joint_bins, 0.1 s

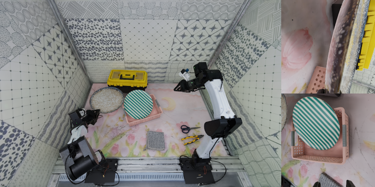R joints 2 105 124 -85 -33 0, 387 -189 307, 30 57 -77, 26 -82 -51, 30. L joints 32 72 31 0 48 -57, 326 368 129, 82 -35 -45, 41 -17 89, 9. Camera -117 60 882, 63 -1 -77, -1 -100 1

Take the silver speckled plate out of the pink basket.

128 128 128 128 128 128 85 128 141 119 149 125 125 0
